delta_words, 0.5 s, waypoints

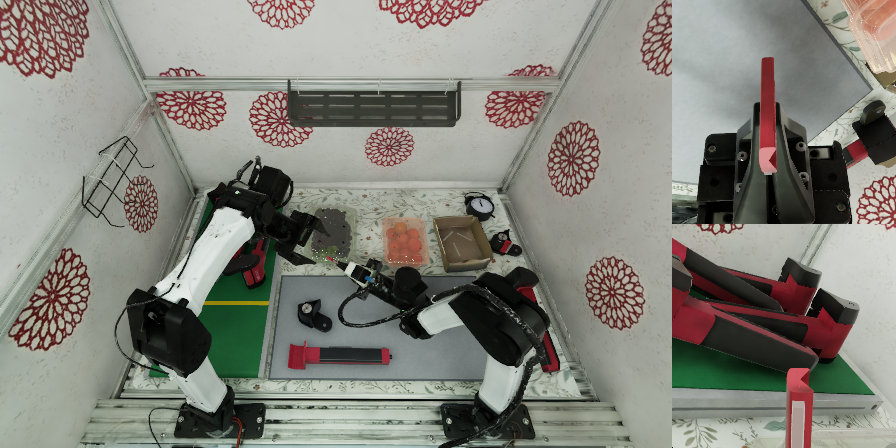R 10 728 456, -85 -1 53, 47 -45 76, 2. L -48 641 453, 65 75 8, 47 -49 74, 67. Camera 892, -1 77 63, 100 1 0

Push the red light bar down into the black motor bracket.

R tipaway 0 close 2 L left 2 down 3 near 7 tipnear 2 open 1
